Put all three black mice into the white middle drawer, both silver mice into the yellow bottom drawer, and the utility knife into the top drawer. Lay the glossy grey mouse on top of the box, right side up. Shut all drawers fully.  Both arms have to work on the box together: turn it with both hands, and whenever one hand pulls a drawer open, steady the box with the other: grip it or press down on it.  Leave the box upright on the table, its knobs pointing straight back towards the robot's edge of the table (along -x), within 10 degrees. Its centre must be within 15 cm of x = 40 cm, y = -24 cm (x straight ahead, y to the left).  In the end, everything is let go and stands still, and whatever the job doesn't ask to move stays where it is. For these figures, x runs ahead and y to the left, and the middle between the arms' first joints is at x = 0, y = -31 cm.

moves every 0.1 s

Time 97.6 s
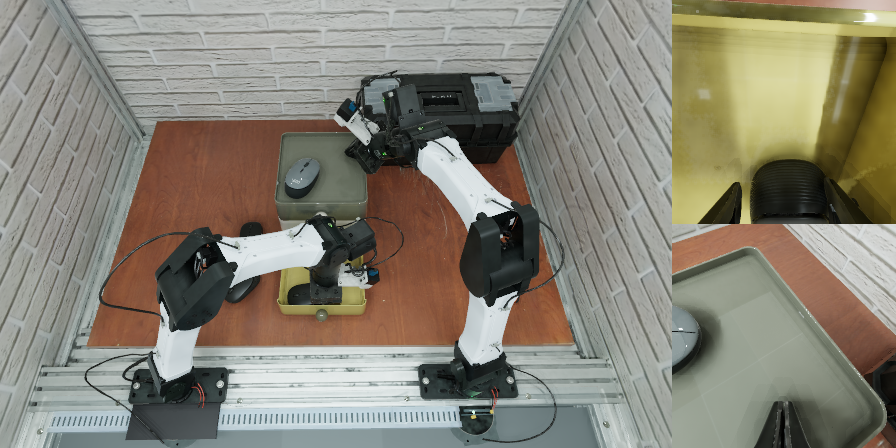C559 R505672401437566541553497585000 L492719336494600500506500400056

R494512492495498500500 L501501496
R494512492495498500500 L501500496
R494512492495497500500 L501499495
R494512492495497500500 L501499495
R494512492495497500500 L501499495
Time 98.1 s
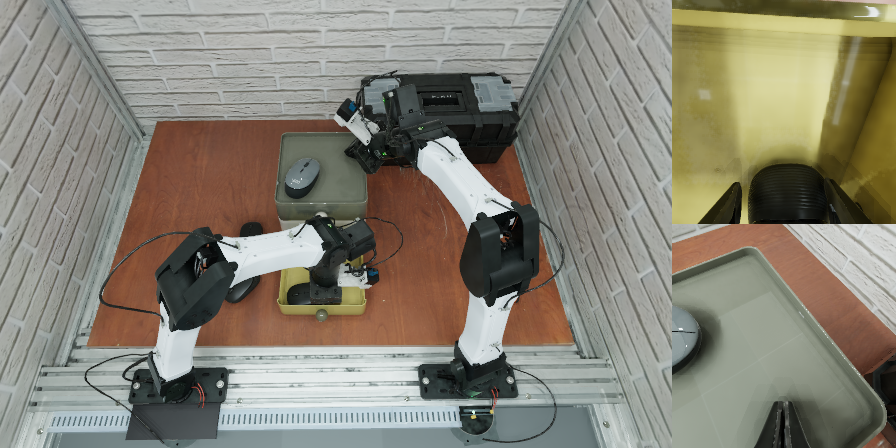C559 R505672401437566541553497585000 L492720336495600500506500400056

R494512492495498500500 L500499496
R494512492495498500500 L500498496
R494512492495498500500 L500498496
R494512492495497500500 L500498496
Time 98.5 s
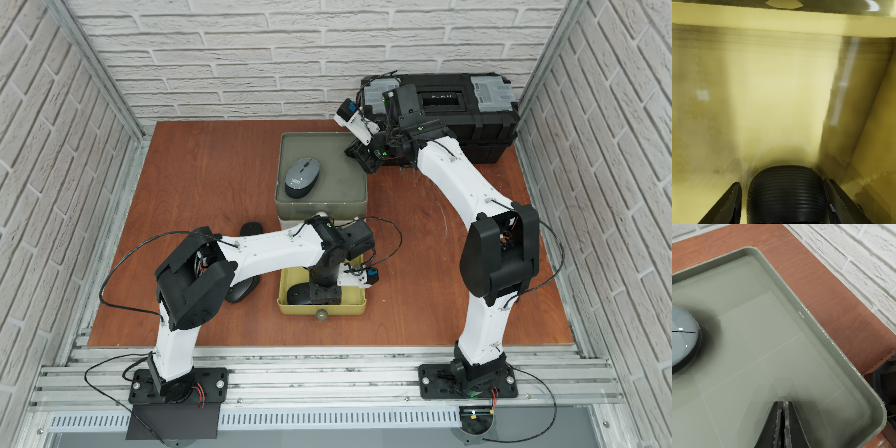C559 R505672401437566541553497585000 L492720336495600499507499400056

R494512492495497500500 L500498496
R494512492495497500500 L500498496
R494512492495498500500 L500501496
R494512492495498500500 L500503497
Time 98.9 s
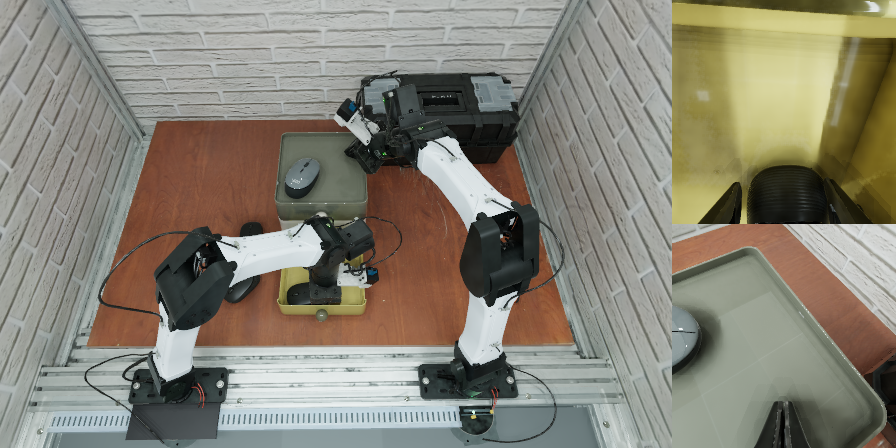C559 R505672401437566541553497585000 L492720336496600499507500400056

R494512492495498500500 L499504500
R494511492495497500500 L498505503
R494512492495497500500 L497504507
R494512492495497500500 L497504511
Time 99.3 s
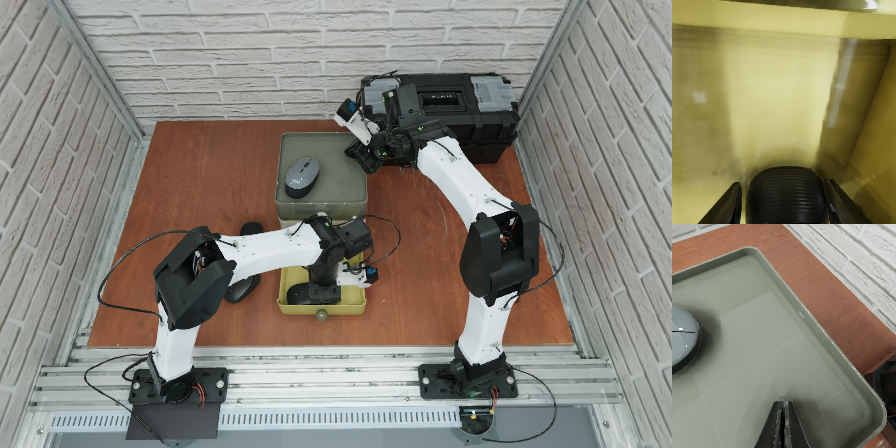C559 R505672401437566541553497585000 L492720336497600497508498400056

R494512492495498500500 L496504514
R494512492495498500500 L496504517
R494512492495498500500 L496504522502501502500
R494512492495497500500 L497504526504501502500
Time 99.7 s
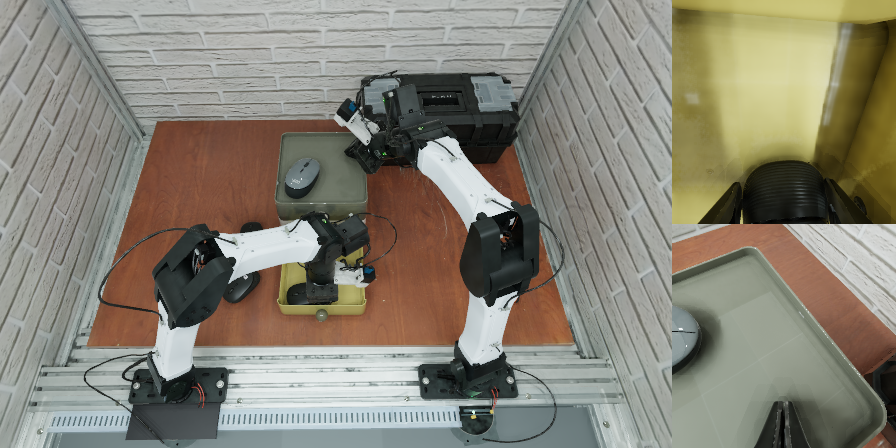C559 R505672401437566541553497585000 L490721336497600493507493400056

R494512492495498500500 L499503529505501502500
R494512492495498500500 L500502530506501501500
R494512492495497500500 L500502531506501501500
R494512492495498500500 L499502532506501501500
